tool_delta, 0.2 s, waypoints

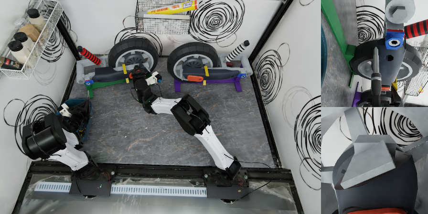R -127 739 636, -24 2 97, 0 100 -2, 56. L -366 760 452, 29 8 95, -2 -100 9, 10. Camera 886, 0 87 49, 100 0 0

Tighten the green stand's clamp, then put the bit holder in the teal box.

R499502500500500500459 L501518500494499507490
